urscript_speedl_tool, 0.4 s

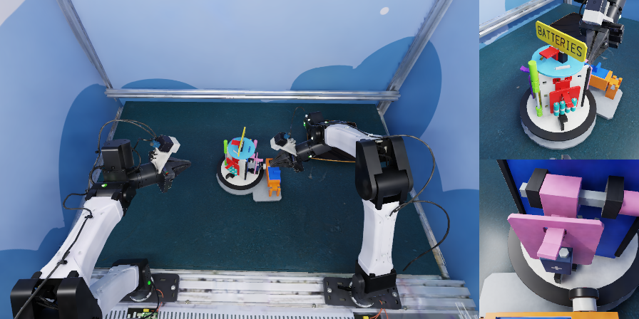R 114 760 504, -84 54 -8, -5 6 100, 0. L -152 625 415, 78 35 52, 56 -1 -83, 0. Camera 847, 0 82 57, 100 0 0

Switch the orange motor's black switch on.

speedl(in_tool([-0.012, 0.006, 0.004, -0.02, 0.00, 0.01]), a=5) # right
rq_move(255) # right
speedl(in_tool([0.000, 0.000, 0.000, 0.00, 0.00, 0.00]), a=5) # left
rq_move(255) # left
